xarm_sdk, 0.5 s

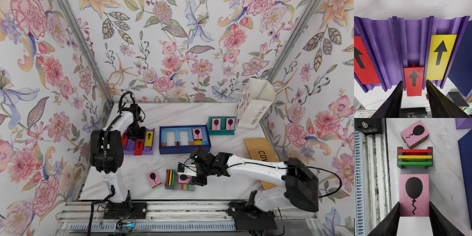R 133 -15 88, 2 45 -89, 100 -7 -1, 53. L 358 283 89, 2 -1 -100, -1 -100 1, 46. Camera -135 57 881, 64 0 -77, -1 -100 0
right.set_servo_cartesian([133.2, -14.6, 88.2, -179.5, -27.1, 85.8])
right.set_gripper_position(484)
left.set_servo_cartesian([358.5, 283.1, 89.2, 179.4, -1.3, -0.5])
left.set_gripper_position(420)

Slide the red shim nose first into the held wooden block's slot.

right.set_servo_cartesian([133.0, -14.8, 88.1, -179.5, -27.0, 85.8])
right.set_gripper_position(366)
left.set_servo_cartesian([278.0, 282.7, 94.1, 179.4, -11.1, -0.2])
left.set_gripper_position(565)
